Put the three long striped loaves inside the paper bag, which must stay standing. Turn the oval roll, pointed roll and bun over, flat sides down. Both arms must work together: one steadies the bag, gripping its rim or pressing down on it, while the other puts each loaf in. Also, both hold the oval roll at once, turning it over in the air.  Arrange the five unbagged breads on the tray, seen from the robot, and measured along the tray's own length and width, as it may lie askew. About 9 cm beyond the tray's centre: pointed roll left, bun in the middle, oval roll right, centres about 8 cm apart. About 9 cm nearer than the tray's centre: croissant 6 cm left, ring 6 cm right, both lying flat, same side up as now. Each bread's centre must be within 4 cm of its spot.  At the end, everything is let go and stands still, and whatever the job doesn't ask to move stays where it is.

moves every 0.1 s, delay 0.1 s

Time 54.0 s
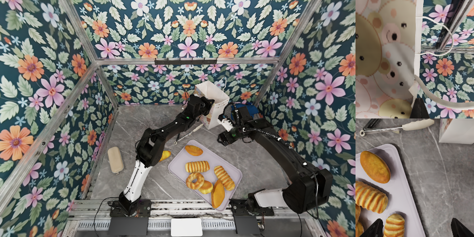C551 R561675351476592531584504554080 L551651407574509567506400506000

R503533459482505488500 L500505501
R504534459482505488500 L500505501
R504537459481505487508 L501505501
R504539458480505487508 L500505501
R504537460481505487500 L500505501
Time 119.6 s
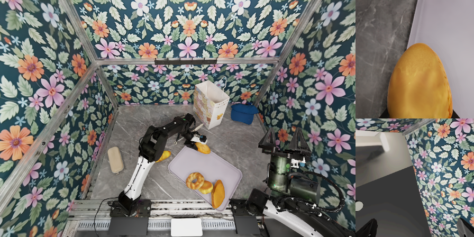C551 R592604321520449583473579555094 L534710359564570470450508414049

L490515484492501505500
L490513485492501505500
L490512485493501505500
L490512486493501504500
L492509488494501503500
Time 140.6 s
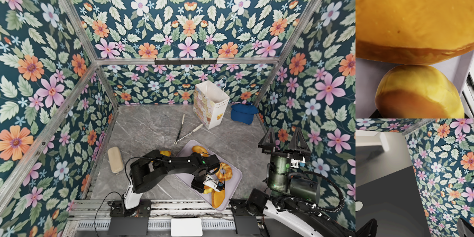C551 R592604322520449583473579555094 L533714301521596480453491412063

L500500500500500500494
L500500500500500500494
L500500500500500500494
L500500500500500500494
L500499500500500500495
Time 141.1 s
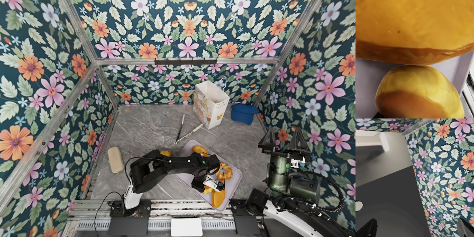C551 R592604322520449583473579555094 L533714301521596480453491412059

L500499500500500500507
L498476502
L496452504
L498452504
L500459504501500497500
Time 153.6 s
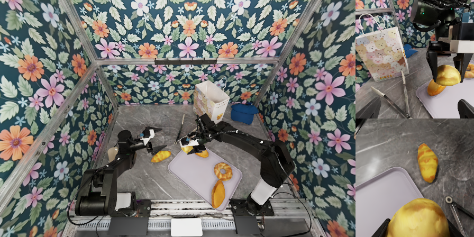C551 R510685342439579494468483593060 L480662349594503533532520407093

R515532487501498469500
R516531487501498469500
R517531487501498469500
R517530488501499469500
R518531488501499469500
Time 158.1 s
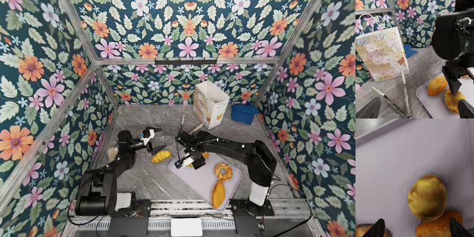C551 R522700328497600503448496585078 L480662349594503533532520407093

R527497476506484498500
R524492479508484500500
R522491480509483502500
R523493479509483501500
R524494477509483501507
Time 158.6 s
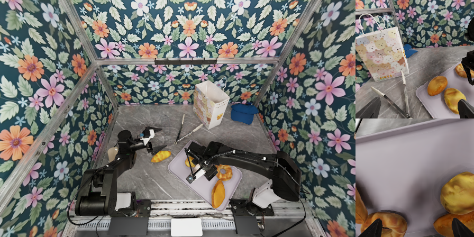C551 R534698314498600508432493573082 L480662349594503533532520407093

R523495477509482501507
R523497478508483500500
R523498477509483500500
R522500477508484499500
R522502478508485498500
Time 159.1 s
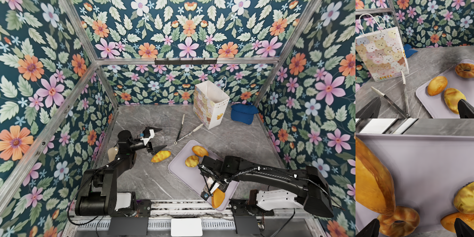C551 R544696302492598516418484555088 L480662349594503533532520407093

R516501487506490498500
R513502491506492497507
R511503492505493497507
R511504491505493497500
R511503493505495498500
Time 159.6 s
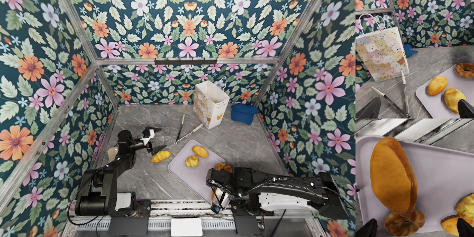C551 R548697295489598519411482542094 L480662349594503533532520407093

R509502496504497498500
R508502497504498498500
R507502498504498498500
R507503497504498498500
R507502498504499499500
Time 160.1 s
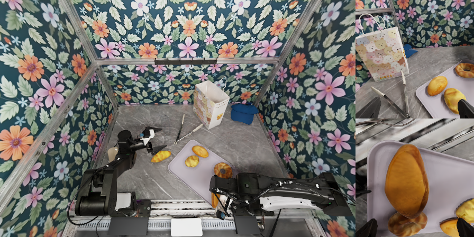C551 R551697291488597520409482536094 L480662349594503533532520407093

R506502500504500499500
R504501503503501499500
R502501505503501498500
R501501505503501498500
R501501505503501498500
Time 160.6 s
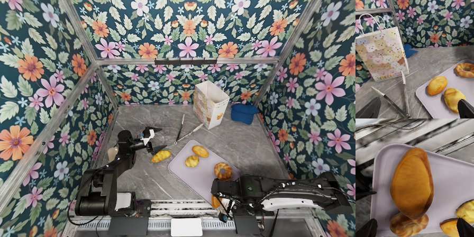C551 R552698290488597521408481534094 L480662349594503533532520407093

R501501505503501499500
R501500504
R501500503
hold
hold
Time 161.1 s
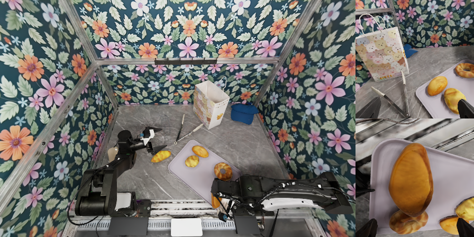C551 R552697291488596524408480534094 L480662349594503533532520407093

hold
hold
R499515501498504501500
R499530503497507501500
R497541504495510503500
R492529503496508505500
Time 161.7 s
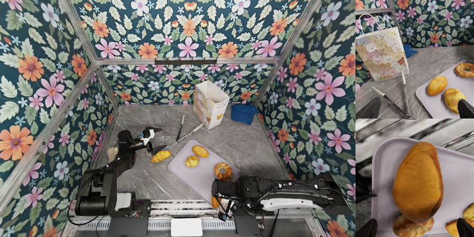C551 R555706292494597523409485540094 L480662349594503533532520407093

R485519502497504507500
R482514501498501508500
R485510501498500506495
R489506500499500505495
R490501499499499504494
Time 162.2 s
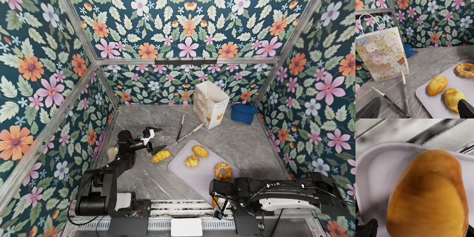C551 R554713293493597522412484544090 L480662349594503533532520407093

R492499499499499504494
R494499499499500503494
R495500499498500502494
R496500498498499502494
R497500498499499501494
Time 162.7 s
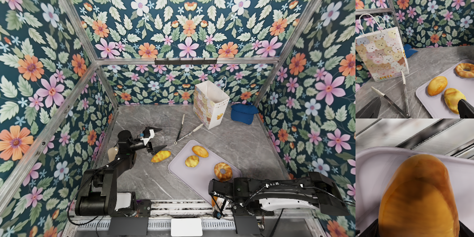C551 R552713293490597521412481544080 L480662349594503533532520407093

R499499499499499501494
R499499500500499500494
R500500500500500500494
R500499500500500500494
R500499500500500500494
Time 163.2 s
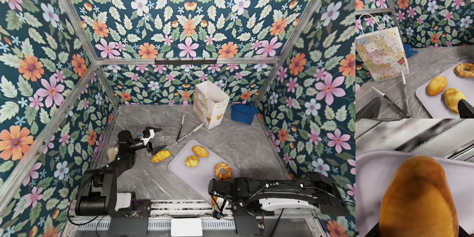C551 R552713293490597521412481544069 L480662349594503533532520407093

R500500500500500500494
R500499500500500500494
R500500500500500500494
R500500500500500500494
R500500500500500500494
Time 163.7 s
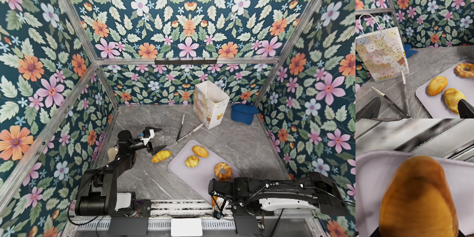C551 R552713293490597521412481544062 L480662349594503533532520407093

R500499500500500500494
R500500500500500500495
R500500500500500500507
R501476498
R502452496
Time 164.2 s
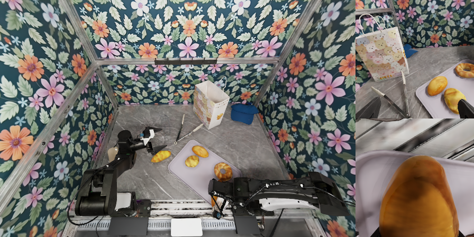C551 R552712293490597521412482544062 L480662349594503533532520407093

R501454497
R503472497
R511496496499501495500
R511502497499501495500
R505501498500501497500
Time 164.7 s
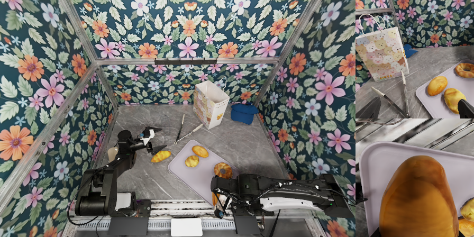C551 R551700293487597521412479543062 L480662349594503533532520407093

R503501498
hold
hold
hold
R499499502
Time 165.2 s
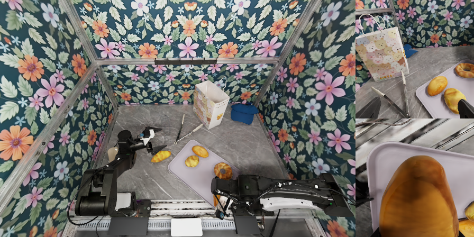C551 R552701292489597520412481544062 L480662349594503533532520407093

R499499502
hold
hold
hold
hold
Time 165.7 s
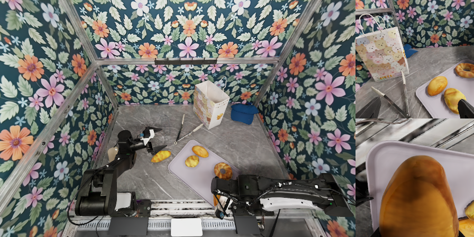C551 R552701292489597521412481544062 L480662349594503533532520407093

hold
R488493510498498507500
R478487519496497513500
R473485520495497515500
R465482520494493518500
R461481519494490520500
R464482517494490519500
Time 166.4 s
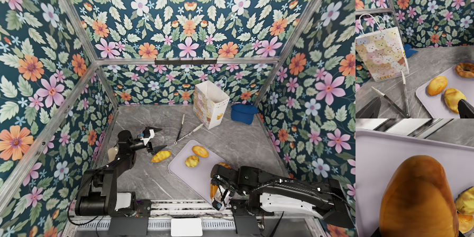C551 R546697301477596517417472548062 L480662349594503533532520407093

R461480518495490521500
R458479519494489522500
R461478517495491522500
R459476520495491523500
R458475520495491524500
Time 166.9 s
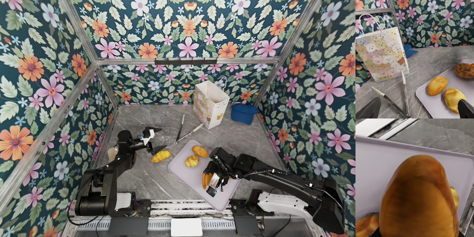C551 R536693310459591508421460547062 L480662349594503533532520407093

R461476518496491522500
R460474520496492524500 L500499498505501503500
R458471521496492526500 L501497495511502505500
R462473519496493524500 L501497495511503506500
R461471521496492525500 L501496494513504507500
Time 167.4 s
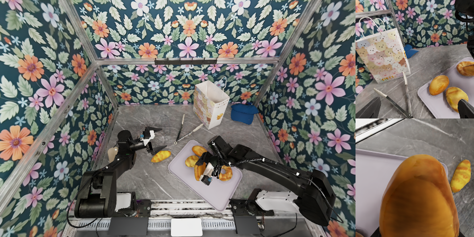C551 R525688319441581500429448548062 L480661348594504533531529409093

R460469521496492526500 L502496493514505508500
R464470520496493523500 L502495494513505507500
R463469521496493524500 L502494493514505508500
R461466521496492526500 L502495492514506508500
R466469519496493524500 L503496492513506507500
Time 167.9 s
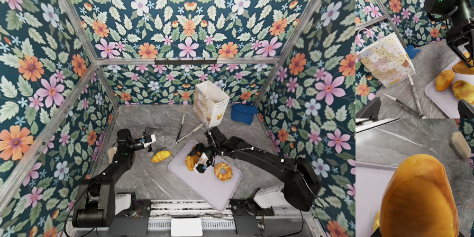C551 R513682328426567492439437548062 L480660346594508532525547415093

R465468520495494525500 L503495491513506507500
R465465521494494526500 L503496490514506508500
R468467520495494524500 L503495491512506507500
R468466521495494524500 L504494490513507507500
R470465519495494524500 L504496490512507507500
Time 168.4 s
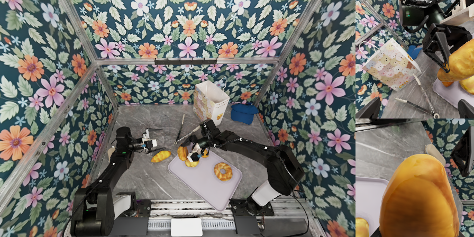C551 R502677337414549486452429551062 L480658344595511530516564425093

R471465519495494523500 L504496490511506507500
R480470512497495518500 L503496491508505504500
R484471510498495516500 L503497492506505504500
R486473508498495515500 L503497494505504503500
R486475509498495515500 L503496494505504503500
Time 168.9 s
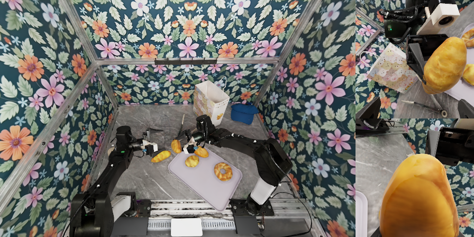C551 R494671343407533482463424554062 L481658342595515528508574434093

R488479508498495513500 L503495494504504502500
R490480507499495512500 L502494496504503502500
R492479506500495511500 L502494496503503502500
R493479506500496510500 L502495496503503502500
R494481505500496510500 L502495496502503502500
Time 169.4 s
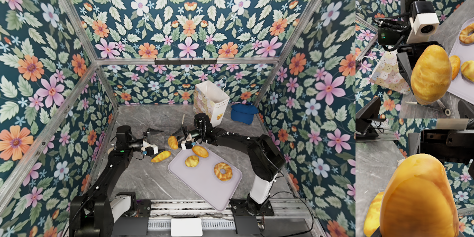C551 R490669346405524480469423556062 L481658340595516527505579439093

R494482505500496509500 L502496497502503501500
R496485503500496508500 L502495497
R498486502500496506500 L502496498
R499487500501497506500 L502496498
R500488500501497505500 L502496498
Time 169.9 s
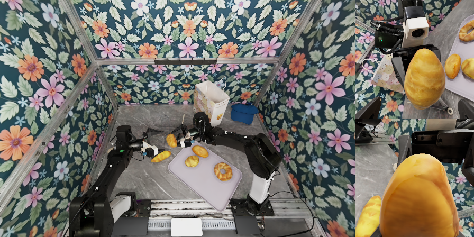C551 R488667347404520479472423557062 L481658340595517527503581441093

R501489500501497504500 L502496498
R501491499501497504500 L502496498
R501492499501497503500 L502497498
R500495500501498503500 L501499498
R500497500 L501499498
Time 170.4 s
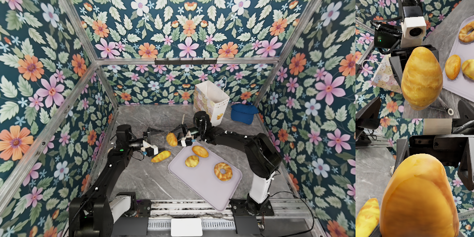C551 R489665347404516477473421556062 L481657340595517526502580440093

hold
hold
hold
hold
hold
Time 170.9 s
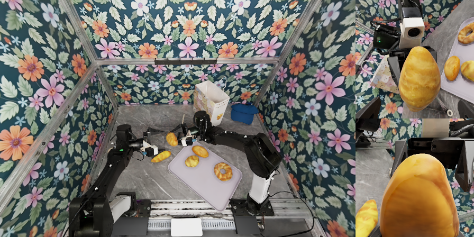C551 R488664347404515476474421555062 L481656339595516525502580440093

hold
L515502504
L529503507
L532505510
L524509515499494501500
L516510517499491501500
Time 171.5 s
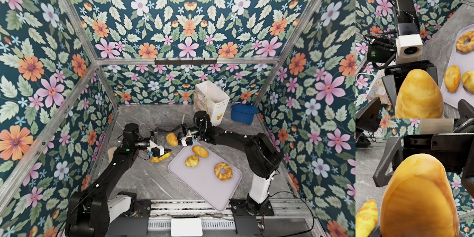C551 R489664347404515476474421555062 L492656339597516519498580440093

L508509515499492501495
L502508512499492500495
L497508510499493500494
L497508508499494501494
L497508506499495501494
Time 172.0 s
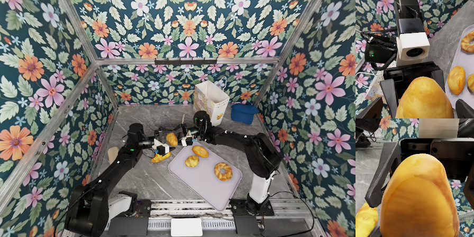C551 R489664347404515476474421555062 L495656341596515521500580440085

L497509506499495501494
L498508505499496501494
L498505504500497501494
L499501502500498500494
L499500501501499500494
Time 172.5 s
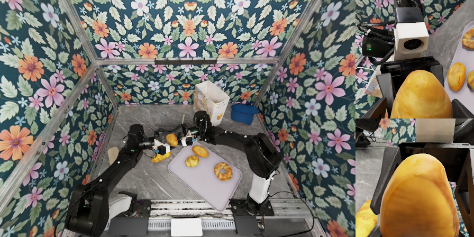C551 R488664347404515476474421555062 L494658343595517526502580440075

L500500500500500500494
L500499499500501500494
L500499499500501500494
L500499499501501500494
L500499499501501500494
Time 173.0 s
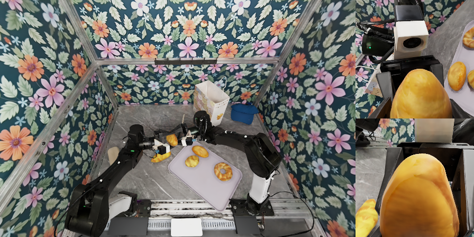C551 R489664348404516477474421555062 L494658343595517526502579439065

L500498499501501500494
L500498499501501500494
L500498499501501500494
L500498499501501500494
L501498500501501500494
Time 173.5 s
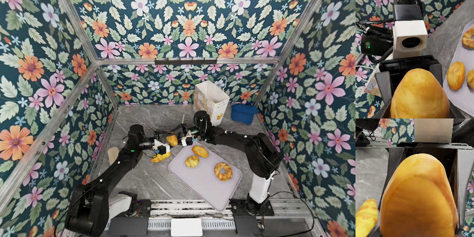C551 R489664348404516477474421555062 L494659342595517526502579439057

L501497499501501499494
L501497500501501499495
L500497500501501499507
R500501499500500499527 L501497500
R500501499500500499527 L501497499
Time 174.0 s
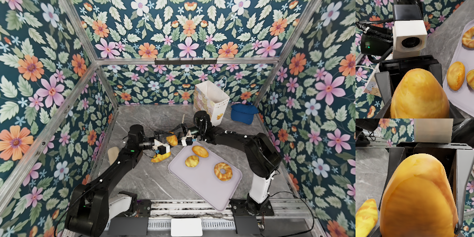C551 R489664348404516477474421556072 L494659342595517525502579439057

R500500500500500500516 L501498500
hold
hold
hold
R514496504
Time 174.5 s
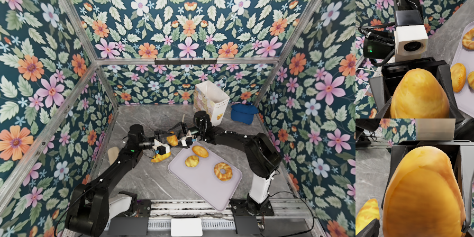C551 R489665347404516477473422556088 L494658342596516524502580440057

R528494507
R540492508
R545485506501501501500 L493503497499499504500
R545478500502501501500 L487505493498499507500
R542478496501501501500 L483506489498500510500
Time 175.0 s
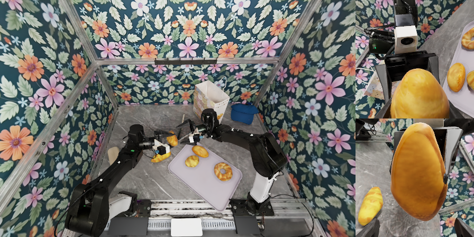C551 R502664354403517482476422557088 L493659342595518525500579439057

R542479496500502501505 L490511486498500513500
R542482496499504501505 L499518483496502516500
R542483496498505501500 L505525483494501518500
R542481496499505501500 L507527484494501520500
R541479497499505501500 L506527485494500520500
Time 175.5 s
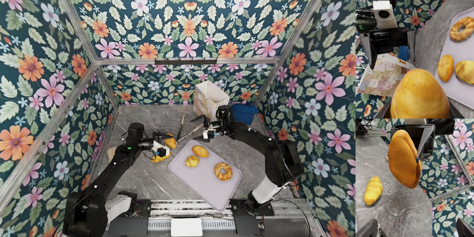C551 R519657357402517493482421558092 L493661338591534523487577437057

R540480496499505501500 L505527487495499521500
R526486493498503501500 L506531487494499523500
R512490491 L507534486494499526500
R502494490498497501500 L507536485493499528500
R499496490498496501500 L505536485494498530500
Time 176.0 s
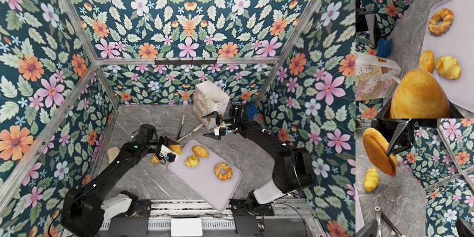C551 R530653358401517501487421559092 L499670333581556517467567434057

R499495491499497501500 L503536486494498530500
R499494492499497502500 L502535486494497531500
R499493494500497502500 L501535487494497531500
R499494495 L501534486494496531500
R499495496 L499533486495496530500
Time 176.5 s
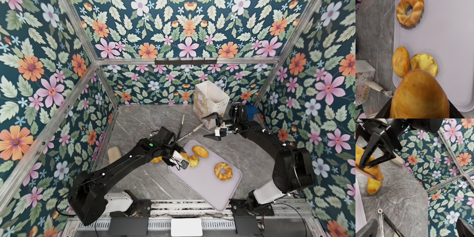C551 R530653357401516498486422561092 L506681327558581511445548431057

R499496498 L498532486495496530500
R499497500 L498531486495497530500
R499498501 L498530485495497531500
L497529484495497531500
L495528483495497531500
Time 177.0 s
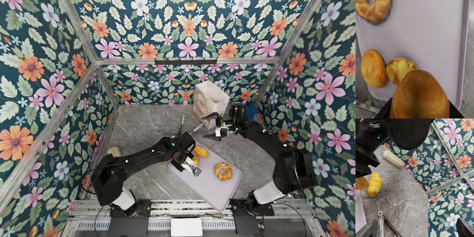C551 R530652356401516497486422560092 L513692322529596504433523430057

L493528483495498532500
L492528482495498532500
L489530484496499528500
L484530486497499523500
L480526489497499519500
